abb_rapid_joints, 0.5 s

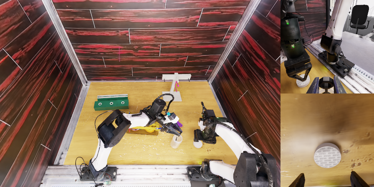R joints -1 69 39 -61 0 6, 166 -307 63, 0 0 -100, -13 -99 0, 68. L joints -50 118 73 19 80 25, 170 -147 183, -64 -76 -8, -76 65 0, 19. Camera -124 62 885, 63 0 -77, 0 -100 -1
T_ROB_R: MoveAbsJ [-1.4,68.9,39.3,-60.8,-0.2,5.7], vmax, fine, tool0;
T_ROB_R: g_MoveTo 67.7;
T_ROB_L: MoveAbsJ [-49.7,118.0,73.3,19.4,79.7,25.0], vmax, fine, tool0;
T_ROB_L: g_MoveTo 18.7;

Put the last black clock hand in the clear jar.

T_ROB_R: MoveAbsJ [-0.3,74.3,42.8,-61.0,-1.3,10.4], vmax, fine, tool0;
T_ROB_R: g_MoveTo 67.8;
T_ROB_L: MoveAbsJ [-49.6,119.0,73.0,20.5,79.6,25.0], vmax, fine, tool0;
T_ROB_L: g_MoveTo 0.0;
